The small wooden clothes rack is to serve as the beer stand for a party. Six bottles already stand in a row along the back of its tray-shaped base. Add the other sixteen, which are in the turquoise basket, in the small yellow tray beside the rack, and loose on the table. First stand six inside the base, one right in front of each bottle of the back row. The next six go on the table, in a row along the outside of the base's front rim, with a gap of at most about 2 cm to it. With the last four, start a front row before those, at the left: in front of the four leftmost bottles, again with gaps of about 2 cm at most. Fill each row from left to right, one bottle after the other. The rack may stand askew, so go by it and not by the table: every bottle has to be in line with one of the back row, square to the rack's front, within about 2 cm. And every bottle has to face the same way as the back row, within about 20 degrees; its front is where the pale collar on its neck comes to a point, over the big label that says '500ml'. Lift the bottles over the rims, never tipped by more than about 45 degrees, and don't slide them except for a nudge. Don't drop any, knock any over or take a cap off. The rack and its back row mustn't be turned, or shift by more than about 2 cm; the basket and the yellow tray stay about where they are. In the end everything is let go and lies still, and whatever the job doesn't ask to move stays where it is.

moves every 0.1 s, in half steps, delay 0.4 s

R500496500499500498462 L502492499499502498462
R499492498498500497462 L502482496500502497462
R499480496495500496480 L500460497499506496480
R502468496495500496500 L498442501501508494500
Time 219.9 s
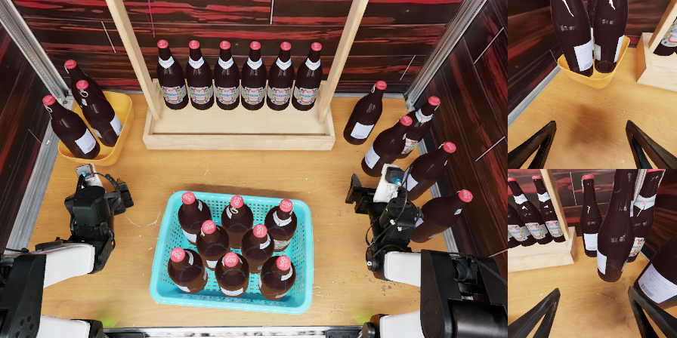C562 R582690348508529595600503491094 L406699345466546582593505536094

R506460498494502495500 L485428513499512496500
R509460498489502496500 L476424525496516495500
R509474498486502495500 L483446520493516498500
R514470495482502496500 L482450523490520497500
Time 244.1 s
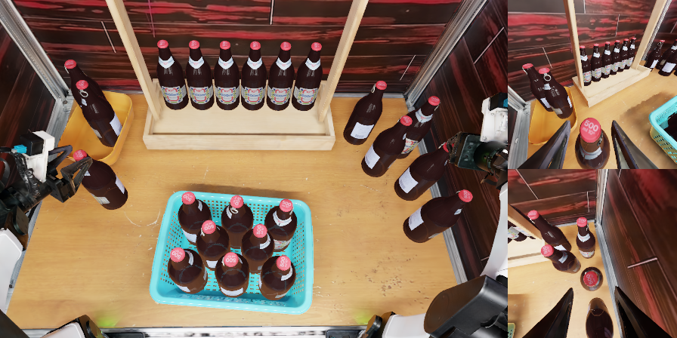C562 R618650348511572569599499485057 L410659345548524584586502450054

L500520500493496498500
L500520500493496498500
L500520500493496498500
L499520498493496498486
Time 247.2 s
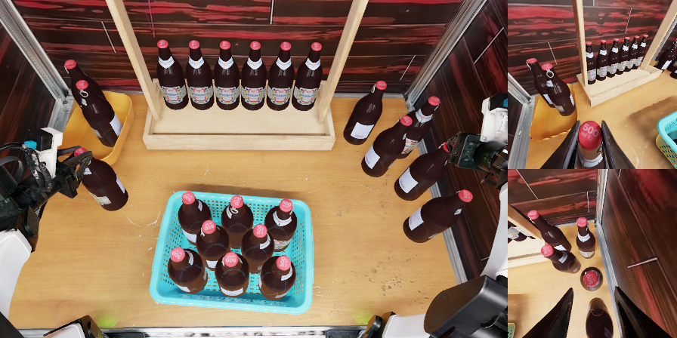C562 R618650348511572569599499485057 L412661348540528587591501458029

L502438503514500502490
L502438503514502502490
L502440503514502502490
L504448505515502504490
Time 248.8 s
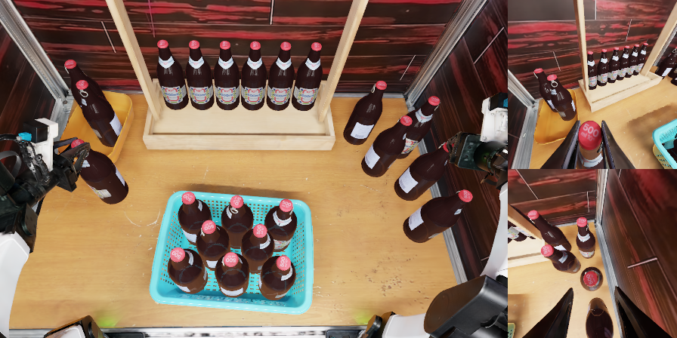C562 R618650348511572569599499485057 L413652348538524589592502461029

L498504501
hold
hold
hold
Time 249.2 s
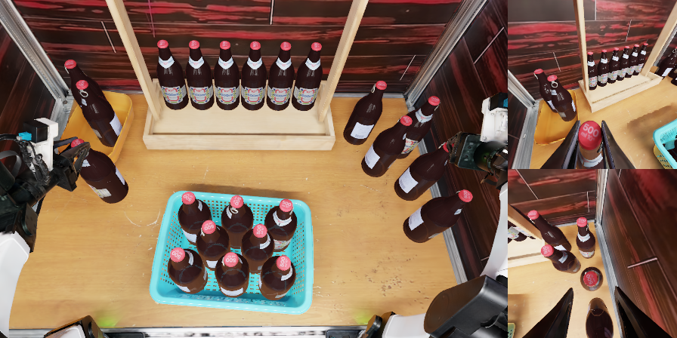C562 R618650348511572569599499485057 L413652348538524589592502461029

R493498508497496500500 L505490504500496500490
R485498513497492500500 L512480509502492499490
R471496524493486500500 L521462519504484499490
R458502531488480501500 L525446527506476498490
R451508534484476502500 L528428534509468498490
R450514530481476501500 L527414540513460498490
R462516516484482502500 L510422530513462498490
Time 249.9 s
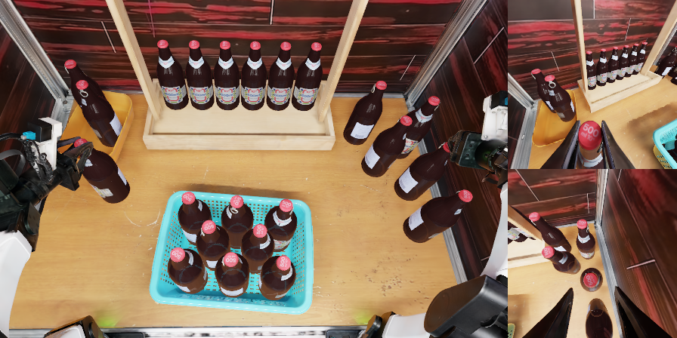C562 R618649348511571569599499486057 L415653349538525589592502460029

R465520513484484502500 L505426534512456496490
R467520512484484502500 L505430541510452493490
R470518513486486501500 L497436540509452496490
R468522514486484501500 L501438552510450493490
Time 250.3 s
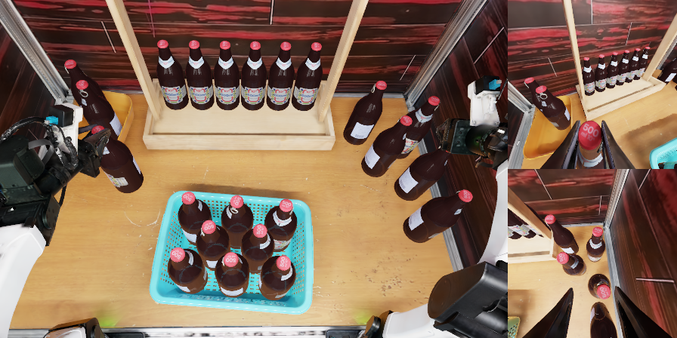C562 R612647355504574568600498497057 L425647355533524591594503465029

R467524512486484501500 L500444560508446491490
R476520511488488501500 L486458548507452492490
R476520511488488501500 L482458550507452492490
R474520509488488501500 L481454551508450491490
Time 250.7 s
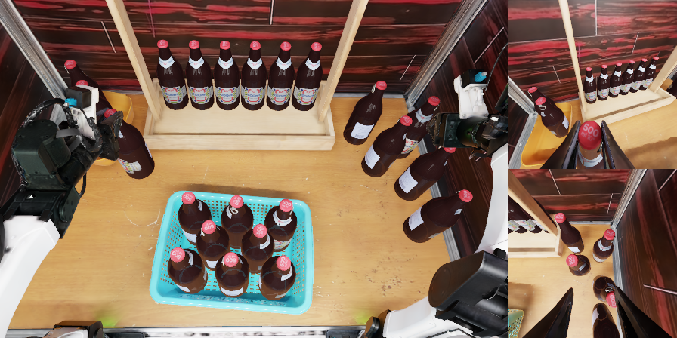C562 R607648358499576564600498504057 L432639360523522595597503476029

R472520513488486501500 L482450566510444493490
R471522514487486500500 L481448569512444493490
R476524511487488500500 L479452563512446493490
R478522507488490501500 L474458556511446494490
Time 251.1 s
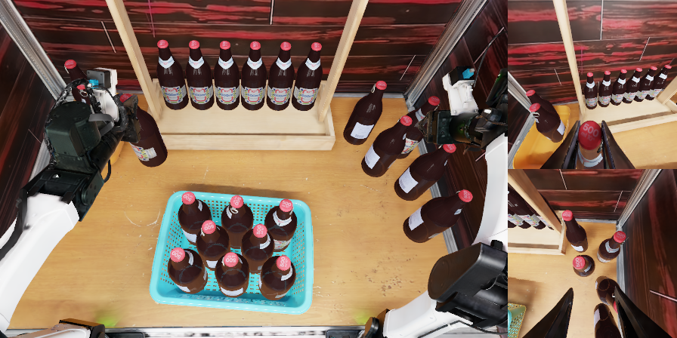C562 R604649360496578562600498509057 L438637367513523597599501486029

R482520503490492500500 L469464553508446494490
R484518502490492500500 L467468547506448495490
R488516501492494499500 L468472541506450495490
R490516500493496500500 L471474534506452495490
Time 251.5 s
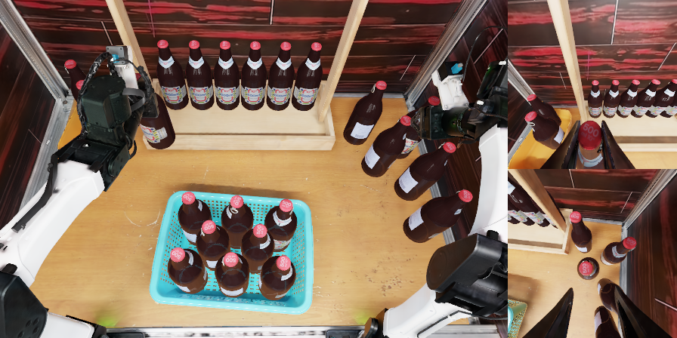C562 R600650363493580560599498515057 L442635381496523597600501504029

R493516498493496500500 L471476529505454496490
R495516496493498500500 L475480526505454496490
R495516496493498500500 L474484522503456498490
R495516496493498500500 L474490519502458499490
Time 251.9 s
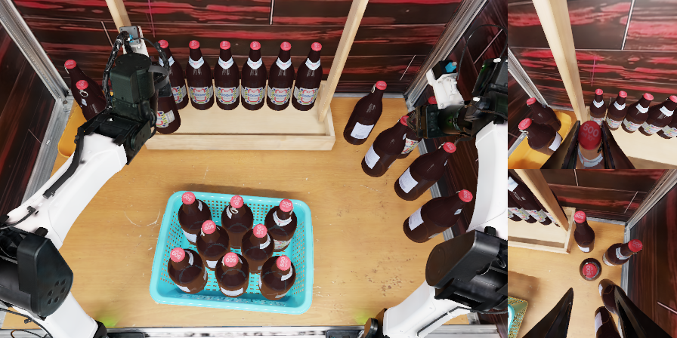C562 R599650364491581558598498518057 L444634392482522596598500518029

R496514498493498500500 L475496513500460500490
R497510500 L473502510500460500490
R499504498 L474506505500462500490
L473506497501464502490
